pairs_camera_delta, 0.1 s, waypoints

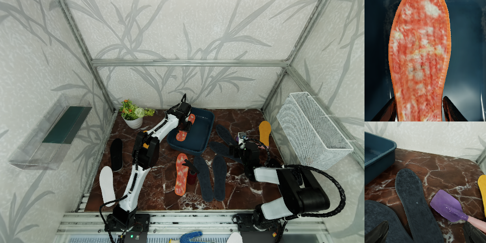R 331 127 929, 3 -43 90, 99 -13 -10, 94. L 13 43 1023, 17 29 94, 94 25 -24, 55. Camera 889, 0 -64 -77

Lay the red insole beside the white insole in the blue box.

R: position x=+0 y=+0 z=+0 | L: position x=+0 y=+11 z=+23 rotation rx=-0.7 ry=-1.9 rz=-0.3 grip=-6
